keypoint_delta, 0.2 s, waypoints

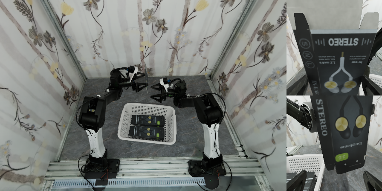R 52 703 577, -100 -3 6, 6 15 99, 94. L 0 614 604, 98 -1 18, 18 -3 -98, 90. Camera 883, -1 79 61, 100 2 0

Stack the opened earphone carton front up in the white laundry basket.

R506488511509492479494475490 L507508499492486482512480476
